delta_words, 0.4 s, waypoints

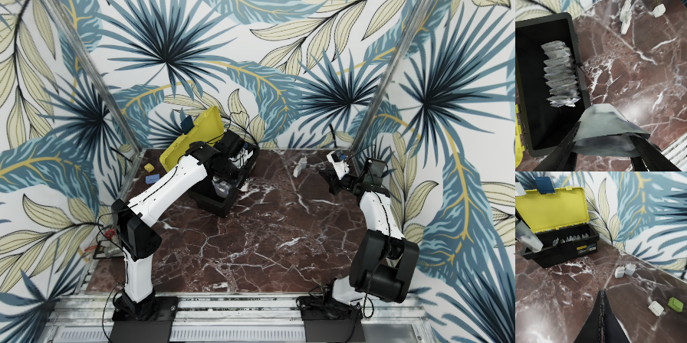R 240 659 520, -62 38 69, 74 0 67, 0. L -65 660 495, 26 89 37, 82 0 -58, 56. Camera 894, 0 78 62, 100 0 0

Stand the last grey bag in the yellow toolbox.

R right 0 tipaway 0 L left 99 down 3 away 12 tipnear 2 ccw 9 tipleft 1 close 17
